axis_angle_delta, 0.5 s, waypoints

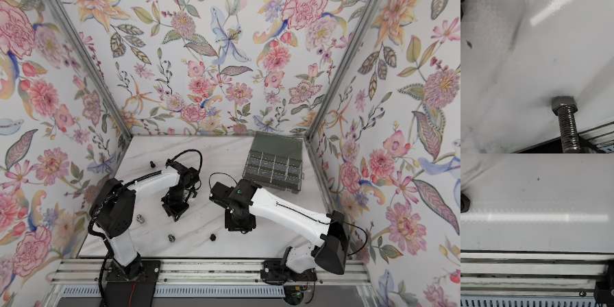R 112 -104 179, -4 0 -100, 1 -100 0, 35. L 190 172 87, -32 23 -92, -62 -78 2, 36. Camera -135 -69 899, 64 0 -77, 0 -100 0

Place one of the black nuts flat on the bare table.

right position: 0.3 0.0 0.1; rotation: 0.00 -0.95 -0.32 1.6; gripper: 3.6
left position: 7.6 -2.4 -0.5; rotation: -0.37 -0.23 -0.90 54.2; gripper: 3.6
